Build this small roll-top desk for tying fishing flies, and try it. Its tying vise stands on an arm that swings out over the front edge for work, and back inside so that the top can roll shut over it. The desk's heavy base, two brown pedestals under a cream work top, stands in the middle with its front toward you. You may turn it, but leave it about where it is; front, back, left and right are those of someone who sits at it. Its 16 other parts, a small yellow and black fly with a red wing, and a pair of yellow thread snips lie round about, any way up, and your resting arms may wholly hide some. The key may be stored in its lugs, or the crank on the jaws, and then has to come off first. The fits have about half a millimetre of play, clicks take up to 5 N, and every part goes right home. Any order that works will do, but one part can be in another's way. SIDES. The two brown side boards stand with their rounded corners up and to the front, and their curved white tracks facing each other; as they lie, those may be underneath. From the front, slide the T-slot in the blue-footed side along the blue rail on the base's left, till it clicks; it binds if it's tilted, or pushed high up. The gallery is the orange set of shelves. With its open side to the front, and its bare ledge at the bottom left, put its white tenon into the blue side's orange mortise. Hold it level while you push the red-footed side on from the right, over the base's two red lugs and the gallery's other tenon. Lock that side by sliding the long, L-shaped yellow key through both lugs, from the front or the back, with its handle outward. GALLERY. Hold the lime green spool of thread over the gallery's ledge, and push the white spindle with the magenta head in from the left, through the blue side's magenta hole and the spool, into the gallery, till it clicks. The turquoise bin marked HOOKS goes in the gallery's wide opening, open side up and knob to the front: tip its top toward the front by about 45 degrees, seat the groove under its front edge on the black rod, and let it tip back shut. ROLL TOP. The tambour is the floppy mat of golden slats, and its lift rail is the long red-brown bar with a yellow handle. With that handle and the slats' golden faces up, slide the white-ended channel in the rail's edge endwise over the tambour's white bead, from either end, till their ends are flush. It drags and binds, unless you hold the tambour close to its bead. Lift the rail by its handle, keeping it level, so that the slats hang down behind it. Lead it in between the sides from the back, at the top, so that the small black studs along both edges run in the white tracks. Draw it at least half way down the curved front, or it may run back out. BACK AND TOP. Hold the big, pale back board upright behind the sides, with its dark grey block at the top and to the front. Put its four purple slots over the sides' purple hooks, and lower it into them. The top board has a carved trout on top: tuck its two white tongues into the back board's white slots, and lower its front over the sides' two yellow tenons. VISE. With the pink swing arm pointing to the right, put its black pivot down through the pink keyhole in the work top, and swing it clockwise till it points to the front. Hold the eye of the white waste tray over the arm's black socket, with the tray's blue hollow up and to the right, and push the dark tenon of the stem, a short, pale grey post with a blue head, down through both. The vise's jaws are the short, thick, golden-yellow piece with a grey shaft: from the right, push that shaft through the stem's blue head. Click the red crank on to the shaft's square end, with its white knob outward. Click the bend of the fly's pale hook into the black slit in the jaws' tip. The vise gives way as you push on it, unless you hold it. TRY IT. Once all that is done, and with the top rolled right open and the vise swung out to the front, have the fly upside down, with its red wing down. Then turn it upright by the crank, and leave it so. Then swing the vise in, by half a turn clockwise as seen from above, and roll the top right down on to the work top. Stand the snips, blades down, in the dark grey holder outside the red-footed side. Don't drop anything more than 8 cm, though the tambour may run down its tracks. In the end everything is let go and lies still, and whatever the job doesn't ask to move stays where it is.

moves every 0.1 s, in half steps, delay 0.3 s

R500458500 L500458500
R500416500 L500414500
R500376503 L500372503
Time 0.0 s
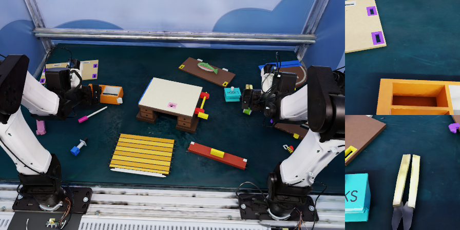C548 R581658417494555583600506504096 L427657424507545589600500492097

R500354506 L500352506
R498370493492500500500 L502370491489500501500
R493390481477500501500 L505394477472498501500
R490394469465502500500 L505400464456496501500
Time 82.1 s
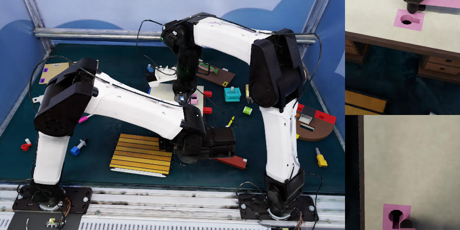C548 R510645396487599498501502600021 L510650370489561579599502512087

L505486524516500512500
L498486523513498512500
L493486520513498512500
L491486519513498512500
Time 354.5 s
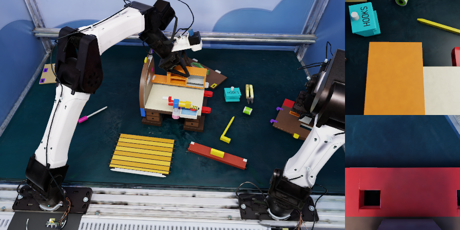C548 R623665402525586544585502448057 L520636420569571490483503402038

R499502499499500501461
R499502499499500501461
hold
hold
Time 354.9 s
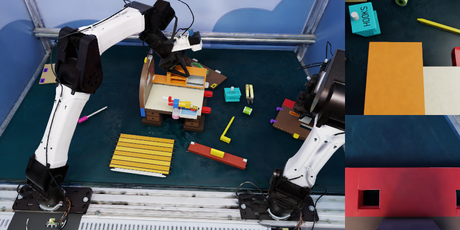C548 R623665402525586544585502448040 L520636420569571490483503402038

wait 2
R499478499
R499454499
R475448501
R451446510
R430442521508500497490
R419440530512500495490
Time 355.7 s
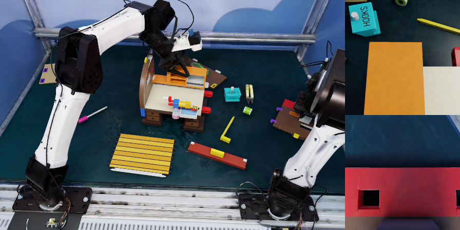C548 R623664401523588541585502448040 L520636420569571490483503402038

R429444528512506495490
R443410521511512502490
R453374519512514508490
R452356524512518522490
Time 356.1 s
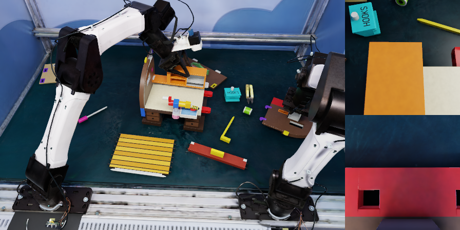C548 R609661402520589540588502452040 L520636420569571490483503402038

R442362520513520533490
R430408506505520545490
R422446494497520551490
R419468491494520554490
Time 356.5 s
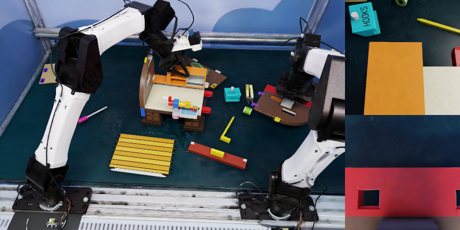C548 R603647406517589541585508448040 L520636420569571490483503402038

R421476498493520556490
R422480503494522557490
R424478507496522555490
R425476508494522554490
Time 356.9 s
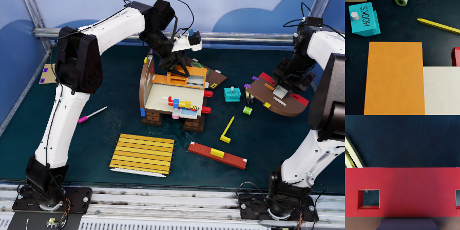C548 R594640406501592538575524439040 L520636420569571490483503402038

R425472508494522554490
R427468509493522553490
R427466507490522553490
R427462507488522552490
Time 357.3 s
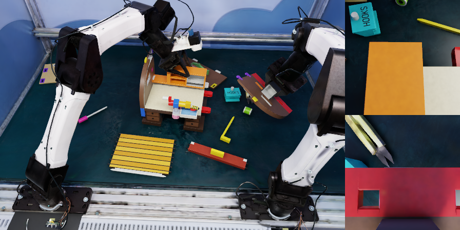C548 R585641405482593533560536428040 L520636420569571490483503402038

R428460505487522553490
R428456502484522553490
R431452502483520552490
R431450502480520552490
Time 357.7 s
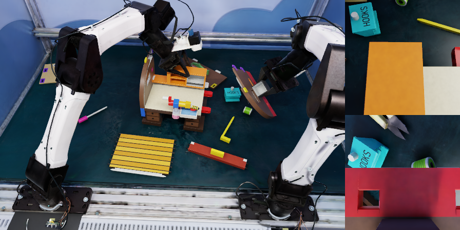C548 R577640405465589529541542419040 L520636420569571490483503402038

R431448499480520552490
R432448498477520552490
R433446496476520554490
R438448497474520552490
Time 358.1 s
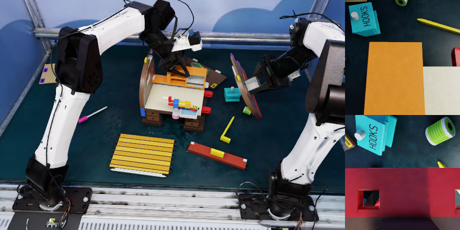C548 R570638405450583525522540411040 L520636420569571490483503402038

R438450497471520552490
R442456496470520551490
R445462499469520553490
R450482498469518553490
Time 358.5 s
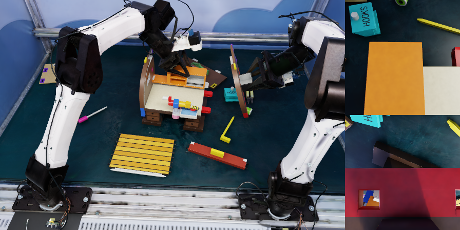C548 R564635405436574522504531405040 L520636420569571490483503402038

R455504497466518553490
R464532495473514545490
R473544497482510535490
R480538504491506527490
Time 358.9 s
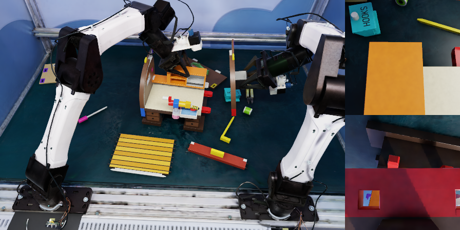C548 R558634405425563519489515402040 L520636420569571490483503402038

R486516509500506521490
R479504511504504517490
R471496509504502514490
R465496506504500514490
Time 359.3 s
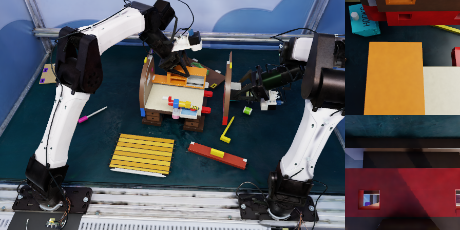C548 R555645404418556514483501401040 L520636420569571490483503402038

R466490505502500513490
R466490502502500513490
R469488502502500513490
R470490500502500513490
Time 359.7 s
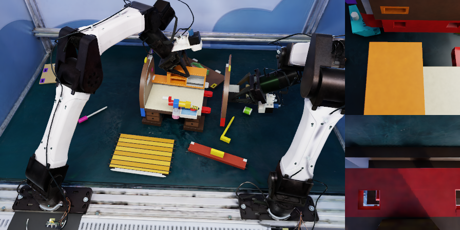C548 R555648405418555517481502402040 L520636420569571490483503402038

R469486502502498513490
R466484502502498513490
R466482502502498513490
R472482499502498513490
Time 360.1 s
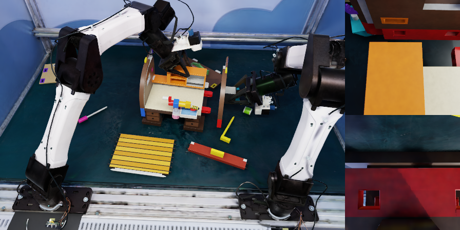C548 R552651406418555517480502402040 L520636420569571490483503402038

R477480495501498514490
R480478495502498513490
R480478495499498513490
R480478495499498513490
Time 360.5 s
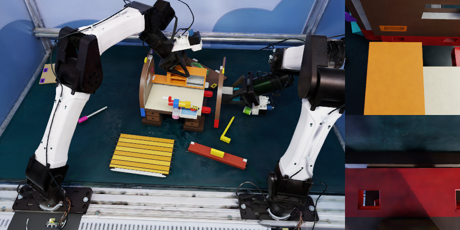C548 R551651406418555517480502402040 L520636420569571490483503402038

R483478495501498511490
R487482496502498507490
R494486497
R497490497
